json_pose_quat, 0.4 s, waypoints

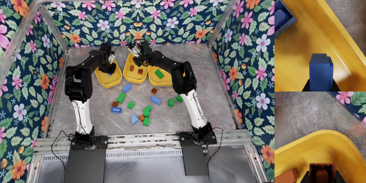R 554 24 72, 58 40 -71, 69 -71 16, 31. L 459 203 62, 27 -9 -96, -29 -96 1, 23. Camera -156 36 896, 48 -1 -88, -4 -100 -1
{"right": {"position": [0.554, 0.024, 0.072], "rotation": [0.072, -0.845, -0.373, -0.375], "gripper": 0.031}, "left": {"position": [0.459, 0.203, 0.062], "rotation": [0.023, 0.979, -0.143, 0.140], "gripper": 0.023}}

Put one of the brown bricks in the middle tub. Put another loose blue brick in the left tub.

{"right": {"position": [0.556, 0.022, 0.046], "rotation": [0.057, -0.850, -0.372, -0.370], "gripper": 0.000}, "left": {"position": [0.467, 0.205, 0.044], "rotation": [0.015, 0.986, -0.079, 0.143], "gripper": 0.000}}
